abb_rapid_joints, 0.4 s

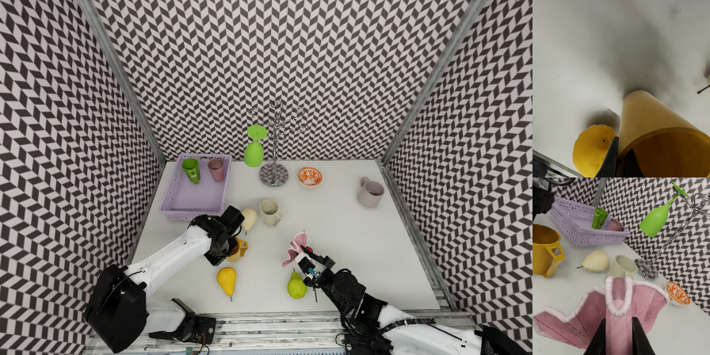R joints 59 59 14 34 19 -26, 219 -50 172, 76 62 -18, 62 -62 48, 18. L joints -28 78 53 -60 -8 -78, 219 214 90, 14 7 -99, 77 -64 7, 5. Camera -69 44 879, 63 5 -77, 9 -100 1
T_ROB_R: MoveAbsJ [59.0,58.8,14.3,34.3,19.4,-26.1], vmax, fine, tool0;
T_ROB_R: g_MoveTo 17.8;
T_ROB_L: MoveAbsJ [-28.4,77.6,53.2,-59.6,-7.7,-78.1], vmax, fine, tool0;
T_ROB_L: g_MoveTo 5.1;

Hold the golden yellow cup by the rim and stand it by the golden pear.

T_ROB_R: g_MoveTo 0.0;
T_ROB_L: MoveAbsJ [-28.4,77.6,53.1,-59.8,-7.7,-78.1], vmax, fine, tool0;
T_ROB_L: g_MoveTo 42.0;
